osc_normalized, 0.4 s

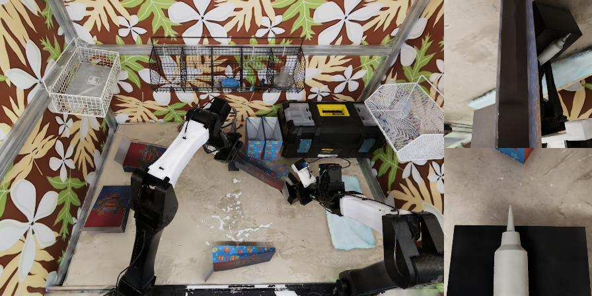R 356 -217 59, 59 36 -72, 49 -87 -3, 17. L 378 -12 205, -8 -65 -75, 84 -45 30, 20. Camera -107 68 878, 62 -1 -78, -1 -100 0

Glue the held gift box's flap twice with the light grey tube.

[-0.002, -0.002, -0.001, 0.000, -0.001, -0.004, 0.72, -0.003, 0.000, 0.003, 0.001, -0.002, 0.000, 0.65]
